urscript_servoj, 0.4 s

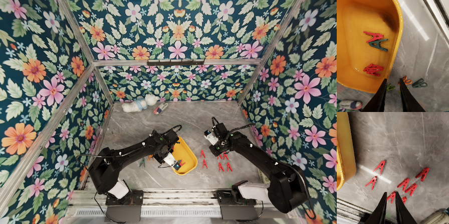R joints 21 75 50 -52 1 -12, 239 -218 103, 20 7 -98, 54 -84 5, 18. L joints -50 90 62 -56 1 86, 191 84 99, 5 -8 -100, -71 70 -9, 25. Camera -109 54 904, 63 1 -77, 0 -100 -1
servoj([0.3636, 1.3067, 0.8664, -0.9071, 0.0113, -0.2181]) # right
rq_move(206) # right
servoj([-0.8706, 1.5629, 1.0883, -0.9850, 0.0174, 1.5013]) # left
rq_move(187) # left

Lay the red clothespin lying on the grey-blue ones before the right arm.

servoj([0.5310, 1.2873, 0.8400, -0.8669, 0.0063, -0.4555]) # right
rq_move(209) # right
servoj([-0.8158, 1.5063, 1.0586, -1.0063, 0.0323, 1.1288]) # left
rq_move(183) # left
